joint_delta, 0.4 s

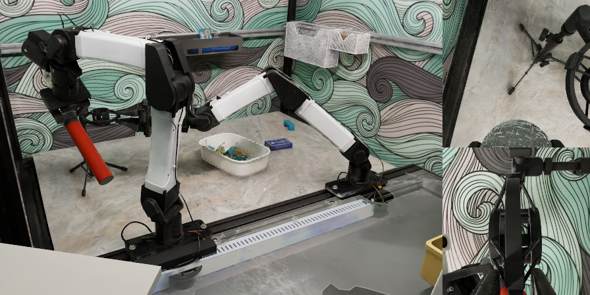R joints 61 141 109 32 -1 90, 339 314 231, 47 88 1, 0 1 -100, 19. L joints 38 80 85 -66 21 18, 291 458 272, 58 -1 -82, 20 -97 15, 48. Camera -756 567 603, 81 -43 -39, -47 -88 0

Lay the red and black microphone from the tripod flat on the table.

R499505501500509500496 L464663425555326532483
